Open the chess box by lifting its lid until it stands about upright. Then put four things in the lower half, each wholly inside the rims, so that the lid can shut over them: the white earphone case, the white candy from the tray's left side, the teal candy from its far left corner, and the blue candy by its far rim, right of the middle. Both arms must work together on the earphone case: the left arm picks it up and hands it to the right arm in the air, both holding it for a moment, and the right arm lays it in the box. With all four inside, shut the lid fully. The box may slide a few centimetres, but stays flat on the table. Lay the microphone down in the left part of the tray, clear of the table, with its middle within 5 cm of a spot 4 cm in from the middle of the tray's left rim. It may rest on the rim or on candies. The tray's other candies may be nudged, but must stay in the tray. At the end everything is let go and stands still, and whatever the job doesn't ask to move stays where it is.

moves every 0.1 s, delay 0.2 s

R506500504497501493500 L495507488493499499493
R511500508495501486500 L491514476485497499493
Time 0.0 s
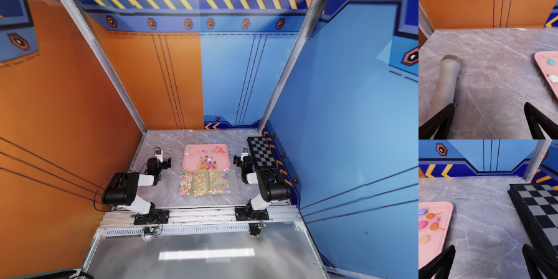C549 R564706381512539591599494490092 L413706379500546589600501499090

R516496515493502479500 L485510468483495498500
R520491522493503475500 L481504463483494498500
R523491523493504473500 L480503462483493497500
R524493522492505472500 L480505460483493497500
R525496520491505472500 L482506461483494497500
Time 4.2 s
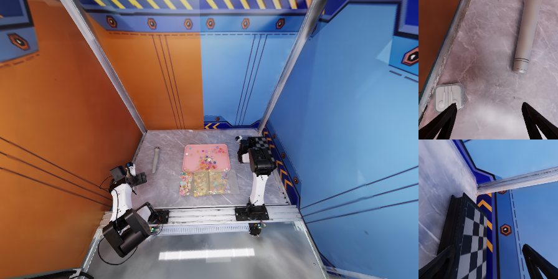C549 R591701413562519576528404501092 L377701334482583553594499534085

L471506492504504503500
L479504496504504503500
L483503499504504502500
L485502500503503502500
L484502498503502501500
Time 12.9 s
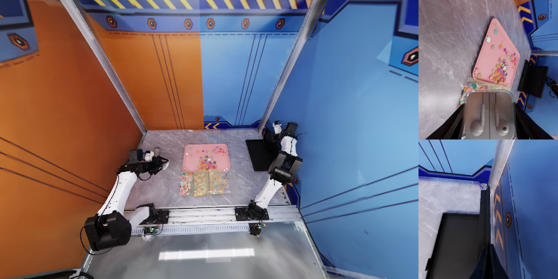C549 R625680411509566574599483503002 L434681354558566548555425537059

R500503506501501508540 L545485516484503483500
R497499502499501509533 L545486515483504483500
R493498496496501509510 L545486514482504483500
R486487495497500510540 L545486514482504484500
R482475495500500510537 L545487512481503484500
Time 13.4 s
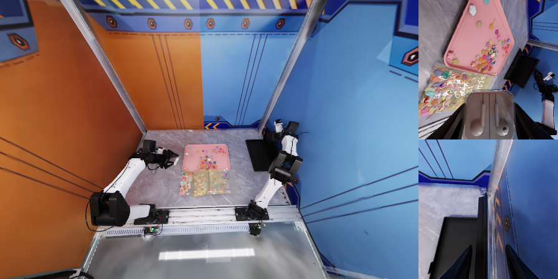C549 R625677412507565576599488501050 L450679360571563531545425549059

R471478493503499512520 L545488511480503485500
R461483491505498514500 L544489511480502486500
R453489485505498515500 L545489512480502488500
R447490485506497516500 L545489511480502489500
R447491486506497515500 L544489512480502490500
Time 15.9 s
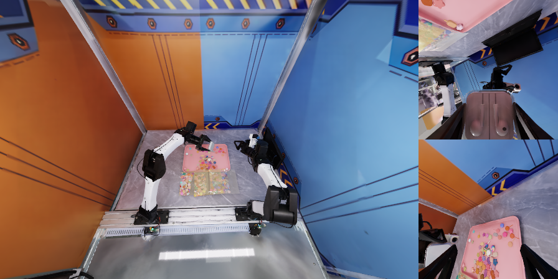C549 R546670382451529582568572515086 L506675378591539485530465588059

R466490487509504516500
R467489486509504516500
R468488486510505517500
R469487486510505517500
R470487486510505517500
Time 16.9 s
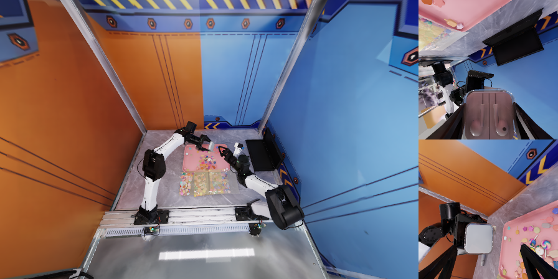C549 R520667371444504583541588524086 L506675378591539484531465588059

R497504494501503504500
R499505495501502502500
R497508494
R495511493499501500500
R495511493
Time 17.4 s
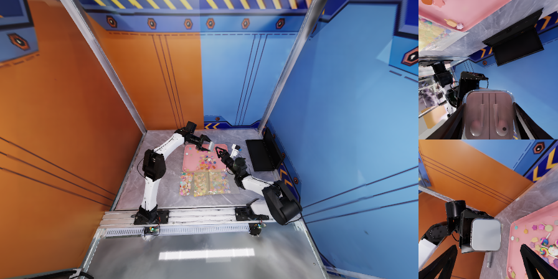C549 R515668369443500582536590525086 L506675378591539484531465588059

R497510493499501500500
R497511494499501499500
R499511494
R500509495
R502508495
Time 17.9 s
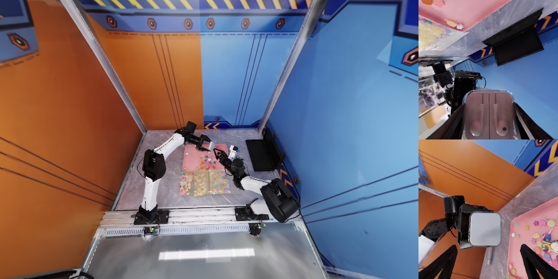C549 R512670368441501581536590525086 L506675378591539484531465588059

R503507496
R503507496
R503507496
R503507496
R503505497
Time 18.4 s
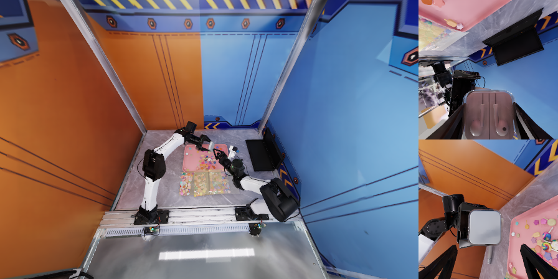C549 R512670367441501581536590525086 L506675378591539484531465588059

R502502499
hold
hold
hold
hold
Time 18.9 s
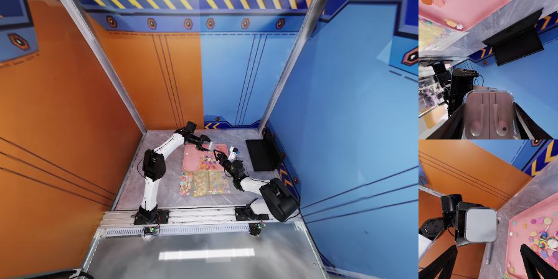C549 R513671367443501582536590524086 L506675378591539484531465588059

hold
R495498508498499500500
R490495515496500500500
R490494515496500500500
R489489517
R490491516499500501500
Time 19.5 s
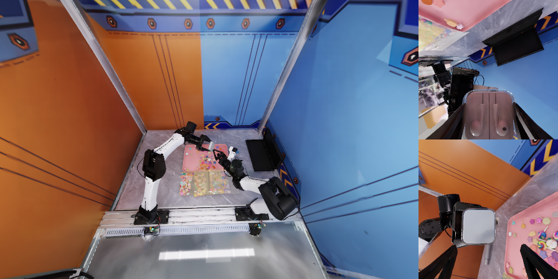C549 R511671370443503582537590523086 L506675378591539484531465588059

R490493517
R490492515
R492490513
R494490510
R494493510
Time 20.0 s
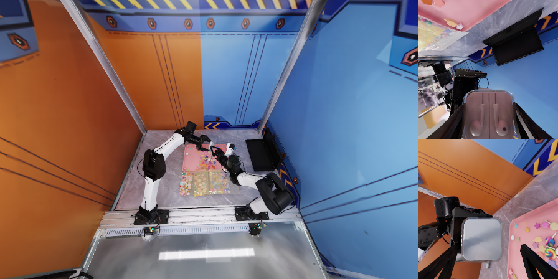C549 R508670374443504582538590522086 L506675378591539484531465588059

R494494510
R493495511500500502500
R493493511
R494492509
R496489506501500503500
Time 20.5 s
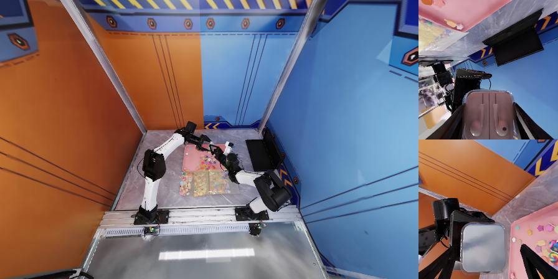C549 R506670376443505582538590521086 L506675378591539484531465588059

R497487505502500503500
R498488505501500503500
R498488505501500503500
R498488505501500503500
R498492503
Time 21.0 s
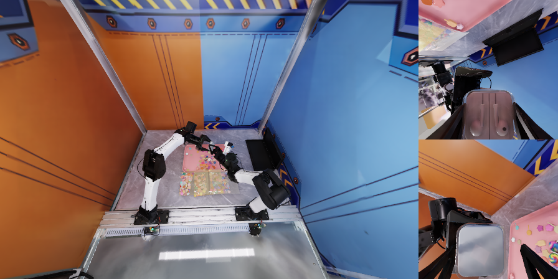C549 R505670377442505582538590522086 L506675378591539484531465588059

R499497502
hold
hold
hold
R500502500
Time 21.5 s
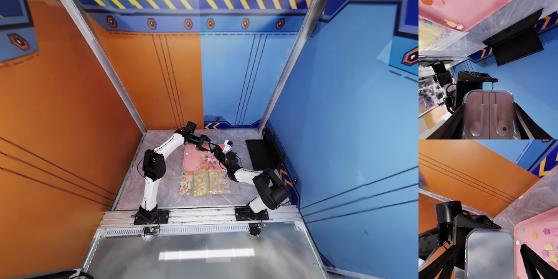C549 R505667378442502582536591523086 L506675378591539484531465588059

R500502500500500499464
R500501500500500499464
R500501500500500500481
R500499499501500500495
R500499499501500500495
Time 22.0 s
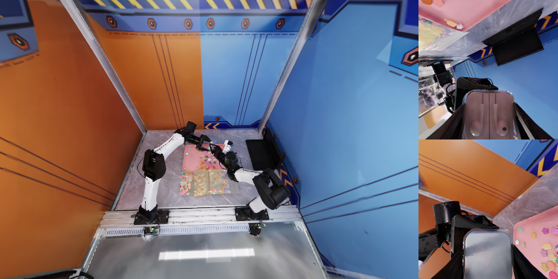C549 R505668378443503582536591522057 L506674378591539484531465588059

R500500499501500500495
R500499499501500500505
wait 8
L500500500500500500522
L500500500500500500522
L500500500500500500515
R501504500
R501505500
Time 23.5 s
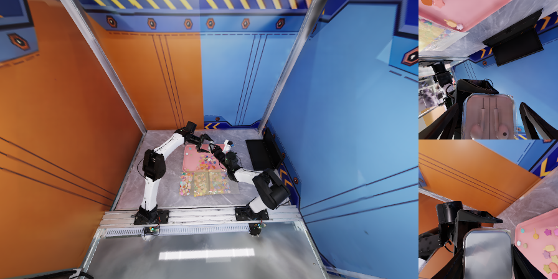C549 R504666378443501582535591524057 L506675378591539485530464588079

R501505500
R501504501 L492498498499501501500
R501504501 L483496496499502501500
R504508493497498497500 L472494499502502502500
R508513486495497495500 L462492505506501503500
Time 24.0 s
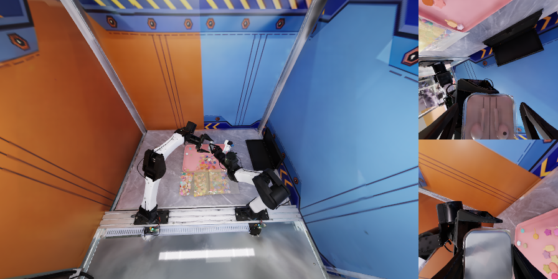C549 R505667378443501582535591524057 L505674378590540484532464588079

R518518486493495491500 L455493509512499504500
R526516490493495488500 L454496509518498506500
R534514502493496486500 L458499504519499507500
R535518507492496485500 L462495499521499508500
R533520510491495484500 L466491498521500507500
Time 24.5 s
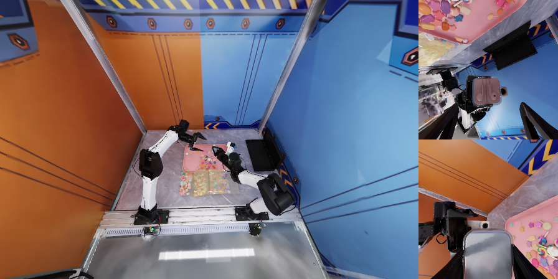C549 R515673376443515581547587517057 L489676383587548492532455583079

R531514513491494485500 L466492499521500507500
R530506515493494485500 L466494502522500507500
R530505516494494485500 L465496503522499508500
R531511515493495485500 L460498503524500510500
R532516514491495485500 L456497504527500512500
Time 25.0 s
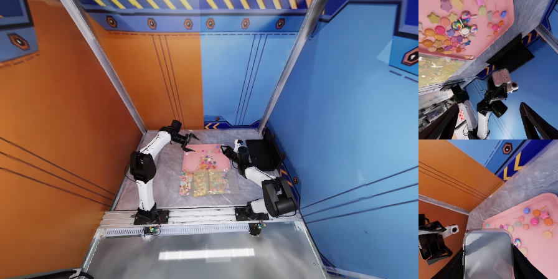C549 R530679384448533579563577508057 L476677383582557504537443573079

R533516514491496485500 L452496505528500514500
R534512515492496485500 L450497505528500515500
R534511515492496485500 L451498506528501516500
R535511516492496485500 L451500506527502517500
R536512515492496485500 L451501506526502518500
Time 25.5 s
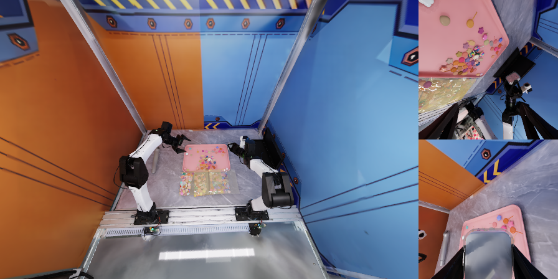C549 R544685391456549576575566502057 L460678384572566519546433558079

R536512515492496485500 L451501505525502519500
R536512514491496485500 L451501505524503520500
R537511515491497485500 L451501505523503521500
R539511515491498485500 L451502506522504522500
R540512515491499485500 L451504505520504523500
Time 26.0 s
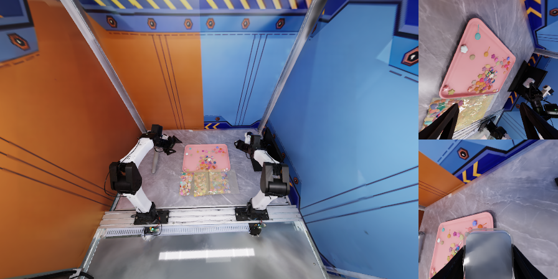C549 R560691400467564569588548498057 L440681385556575536563434540079

R541513514491499485500 L451505505518504523500
R540514514490499485500 L451505504517504524500
R541513514490499485500 L452506504516505525500
R541513514490499485500 L452507504515505525500
R542513513490500485500 L452507505513506525494
